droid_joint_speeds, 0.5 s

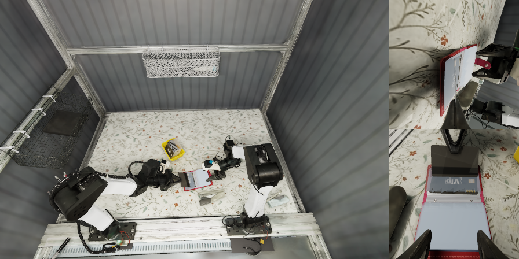R joints 7 105 50 -39 -52 -96, 245 -138 25, -15 78 -61, 98 19 0, 54. L joints -41 92 26 29 30 -73, 215 9 42, 19 -83 -53, 19 -50 85, 0. Camera -137 -67 886, 63 -1 -78, -4 -100 -1

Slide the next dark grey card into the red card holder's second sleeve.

[0.00, 0.00, 0.00, 0.00, 0.01, 0.01, 0.42, -0.02, 0.20, -0.02, 0.23, -0.02, -0.02, 1.00]
